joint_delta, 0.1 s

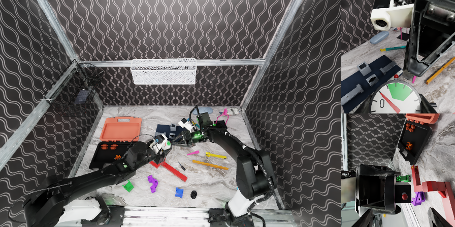R joints 18 98 71 -38 -67 11, 298 -47 204, -13 93 -35, 32 -29 -90, 69. L joints -47 75 37 19 1 4, 284 5 197, 64 -69 -34, -74 -66 -7, 55. Camera -82 -44 870, 66 4 -75, 3 -100 -3

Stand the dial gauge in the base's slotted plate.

R502494487533495525501 L500501500500500500459
